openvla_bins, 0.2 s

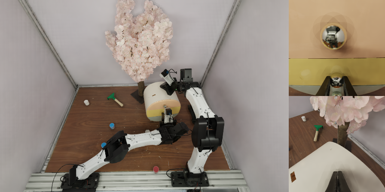R 113 -64 864, -66 -7 75, 60 -64 48, 0. L 131 119 873, -12 -62 78, 99 -10 8, 23. Camera 890, -3 -64 -77

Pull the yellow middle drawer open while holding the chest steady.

127 128 127 129 126 128 0 130 142 117 133 132 133 43
